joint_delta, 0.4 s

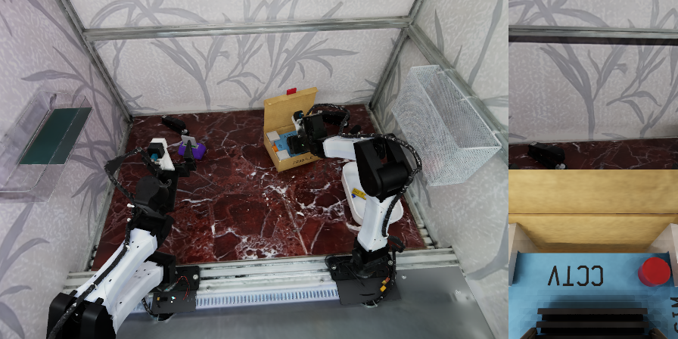R joints 15 110 64 2 0 -1, 481 -166 70, 70 20 -68, 28 -96 0, 64. L joints -17 42 18 33 -13 1, 304 244 291, 98 -8 15, -8 -100 1, 89. Camera -199 32 872, 57 -2 -82, -6 -100 -2

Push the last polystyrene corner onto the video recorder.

R500498496503500500513 L500500500500500500501
